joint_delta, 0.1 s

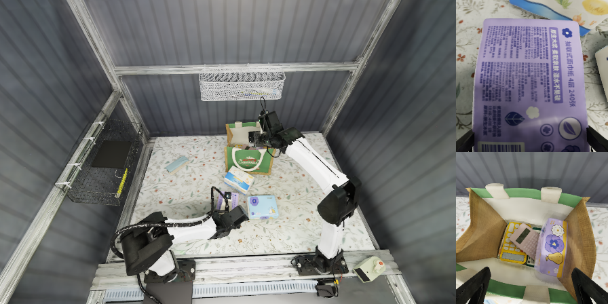R joints 27 111 112 -48 15 18, 481 -100 270, 70 9 -71, 9 -100 -4, 90. L joints -63 89 41 -20 -29 -48, 214 72 44, 58 -7 -81, -15 -99 -2, 86. Camera -101 66 903, 62 -1 -78, -4 -100 -1

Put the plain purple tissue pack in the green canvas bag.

R508468561363376461501 L493421406682454664459
